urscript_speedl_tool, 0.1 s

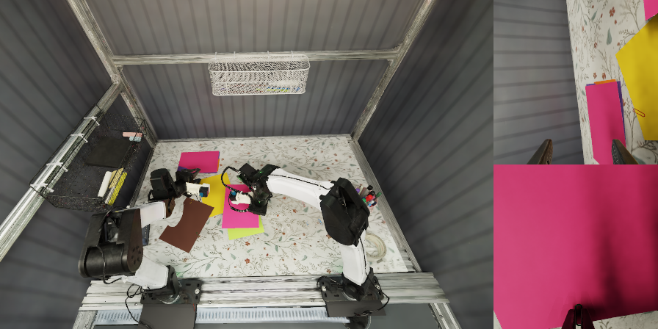R 15 753 350, -13 99 -2, 21 4 98, 6. L -233 691 488, 48 38 79, -9 92 -38, 48. Camera 821, -2 79 62, 100 3 0

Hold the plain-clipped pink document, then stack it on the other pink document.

speedl(in_tool([-0.090, -0.002, -0.042, -0.02, 0.05, 0.04]), a=5) # right
rq_move(251) # right
speedl(in_tool([0.073, 0.004, 0.010, 0.12, 0.29, 0.09]), a=5) # left
rq_move(123) # left
